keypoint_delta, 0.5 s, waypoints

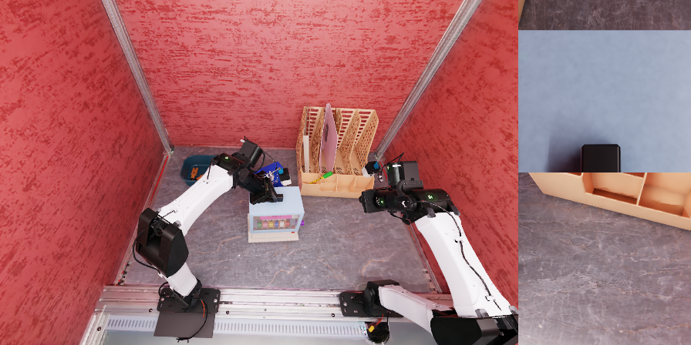R 359 618 396, -11 83 55, 98 0 19, 2. L 64 640 414, 67 74 2, 5 -2 -100, 16. Camera 872, 2 77 63, 100 -2 0

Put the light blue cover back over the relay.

R500500500504500501496500499 L503519502498502518499501487
